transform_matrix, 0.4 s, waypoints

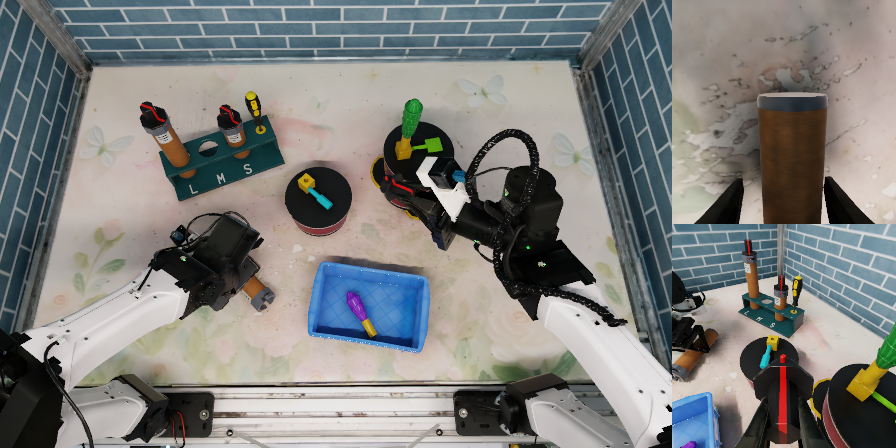R 313 -116 213, 53 79 -31, 84 -54 6, 20. L 241 182 22, 32 0 -95, 69 -68 23, 60. Camera 10 -12 845, 37 1 -93, 0 -100 -1
right matrix: 0.121 0.838 0.533 0.313 0.287 -0.543 0.789 -0.116 0.950 0.057 -0.306 0.213; gripper: 0.020
left matrix: 0.647 0.694 0.316 0.241 0.731 -0.682 -0.001 0.182 0.214 0.232 -0.949 0.022; gripper: 0.060

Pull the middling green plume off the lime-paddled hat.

right matrix: 0.121 0.838 0.532 0.314 0.287 -0.542 0.790 -0.117 0.950 0.057 -0.306 0.213; gripper: 0.008
left matrix: 0.655 0.676 0.338 0.232 0.721 -0.693 -0.010 0.182 0.227 0.250 -0.941 0.078
